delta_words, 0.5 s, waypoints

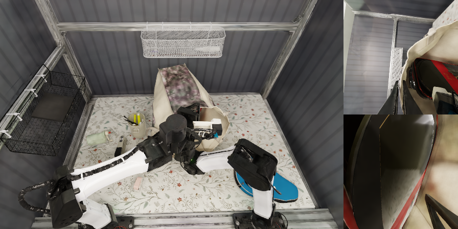R 61 677 527, 12 1 99, 99 4 -12, 94. L 90 486 445, 46 2 89, 9 99 -6, 7. Camera 865, 0 77 64, 100 0 0

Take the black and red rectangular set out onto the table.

R right 37 up 3 near 17 tipnear 2 cw 2 tipleft 1 L left 1 up 3 away 1 tipright 1 close 7
